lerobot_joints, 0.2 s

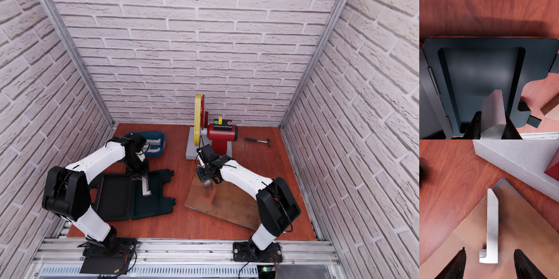R joints 38 92 65 -35 4 7, 315 -77 106, 39 22 -89, 49 -87 0, 53. L joints -12 95 72 -67 9 -27, 279 216 98, -5 -15 -99, 24 -96 13, 19. Camera -132 -80 887, 65 -1 -76, 2 -100 3
{"right_j1.pos": 37.5, "right_j2.pos": 92.5, "right_j3.pos": 64.7, "right_j4.pos": -34.6, "right_j5.pos": 3.6, "right_j6.pos": 6.9, "right_grip.pos": 59, "left_j1.pos": -12.3, "left_j2.pos": 95.2, "left_j3.pos": 71.7, "left_j4.pos": -67.0, "left_j5.pos": 8.6, "left_j6.pos": -26.5, "left_grip.pos": 21}

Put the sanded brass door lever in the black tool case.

{"right_j1.pos": 37.2, "right_j2.pos": 92.9, "right_j3.pos": 65.2, "right_j4.pos": -34.8, "right_j5.pos": 3.9, "right_j6.pos": 7.2, "right_grip.pos": 58, "left_j1.pos": -11.6, "left_j2.pos": 98.4, "left_j3.pos": 71.1, "left_j4.pos": -73.8, "left_j5.pos": 7.0, "left_j6.pos": -24.5, "left_grip.pos": 0}
